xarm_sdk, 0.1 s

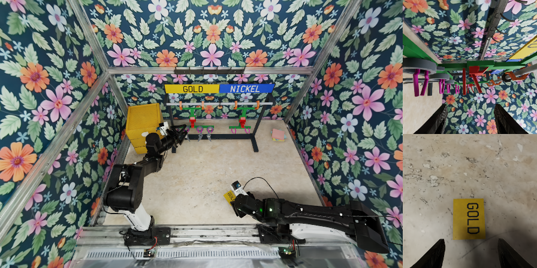R 140 -114 55, 52 28 -81, 50 -86 2, 62. L 437 144 244, 67 -74 6, -8 1 100, 52. Camera -117 68 886, 63 -1 -77, -1 -100 0
right.set_servo_cartesian([140.3, -113.9, 55.1, 178.6, -36.0, 31.0])
right.set_gripper_position(596)
left.set_servo_cartesian([437.3, 144.5, 243.9, 86.6, -3.2, 42.0])
left.set_gripper_position(502)

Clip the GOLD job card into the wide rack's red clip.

right.set_servo_cartesian([143.3, -110.2, 37.6, 179.5, -36.9, 31.4])
right.set_gripper_position(602)
left.set_servo_cartesian([448.1, 130.1, 241.8, 88.6, -1.7, 40.4])
left.set_gripper_position(511)
